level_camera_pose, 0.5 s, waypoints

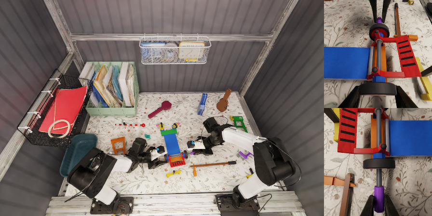R 188 842 354, -53 84 -10, -18 0 98, 13. L 9 850 322, 85 49 17, 19 1 -98, 47. Camera 894, 0 78 63, 100 0 0
R547710339447584490482500598013 L502713331585549517519501402047

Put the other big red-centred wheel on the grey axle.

R543710338446584490483501598000 L502713330585549517519501402002
